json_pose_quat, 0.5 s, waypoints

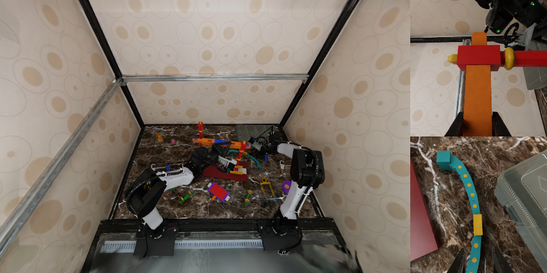R 433 -257 63, 38 52 -76, 84 -53 6, 25. L 335 -62 276, 59 -80 4, 6 -1 -100, 26. Camera -126 71 897, 65 -2 -76, -2 -100 0
{"right": {"position": [0.433, -0.257, 0.063], "rotation": [0.141, -0.817, -0.462, -0.315], "gripper": 0.025}, "left": {"position": [0.335, -0.062, 0.276], "rotation": [0.240, -0.201, 0.661, -0.682], "gripper": 0.026}}

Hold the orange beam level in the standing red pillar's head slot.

{"right": {"gripper": 0.026}, "left": {"position": [0.333, -0.060, 0.261], "rotation": [0.224, -0.213, 0.653, -0.691], "gripper": 0.017}}
